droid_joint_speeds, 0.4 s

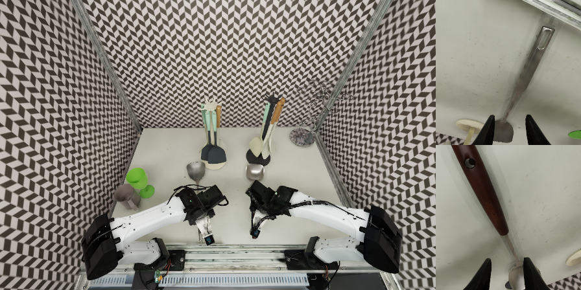R joints 53 76 49 -48 9 -104, 180 -105 81, 26 11 -96, 38 90 21, 32. L joints -57 72 51 -59 -11 103, 153 132 98, 23 -3 -97, -35 93 -11, 34. Camera -111 57 883, 63 1 -78, 0 -100 -2

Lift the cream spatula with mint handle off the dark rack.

[-0.16, -0.23, -0.18, 0.43, -0.07, 0.40, 0.66, 0.11, -0.20, 0.04, 0.18, 0.23, -0.45, 0.63]
